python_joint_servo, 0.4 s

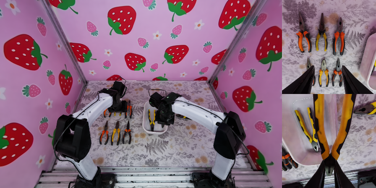R joints 42 110 91 -71 6 55, 285 -73 115, 9 -5 -99, -23 -97 3, 23. L joints -17 102 80 -52 -5 -16, 376 204 120, 26 0 -97, -1 -100 0, 65. Camera -49 63 797, 64 0 -77, -1 -100 -1
right.servo_j([0.741, 1.918, 1.590, -1.237, 0.109, 0.960])
right.gripper.move(0.023)
left.servo_j([-0.300, 1.775, 1.397, -0.911, -0.083, -0.283])
left.gripper.move(0.065)

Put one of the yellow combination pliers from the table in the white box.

right.servo_j([0.761, 1.943, 1.684, -1.261, 0.129, 0.807])
right.gripper.move(0.000)
left.gripper.move(0.066)
